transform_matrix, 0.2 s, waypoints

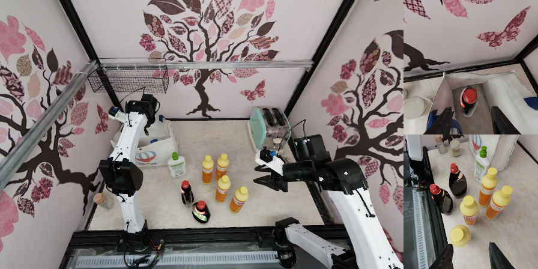R 149 -158 323, 25 72 -65, 94 -34 -1, 44. L 411 390 284, 22 76 -61, 97 -22 8, 44. Camera -107 49 856, 64 -2 -76, -3 -100 0
right matrix: 0.225 0.942 0.250 0.149 0.610 -0.336 0.718 -0.158 0.760 -0.009 -0.650 0.323; gripper: 0.044
left matrix: 0.076 0.972 0.222 0.411 0.615 -0.221 0.757 0.390 0.785 0.079 -0.614 0.284; gripper: 0.044

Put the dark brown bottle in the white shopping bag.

right matrix: 0.226 0.942 0.248 0.149 0.610 -0.335 0.718 -0.158 0.759 -0.011 -0.650 0.323; gripper: 0.045
left matrix: 0.105 0.971 0.217 0.414 0.621 -0.234 0.748 0.389 0.776 0.056 -0.628 0.277; gripper: 0.045
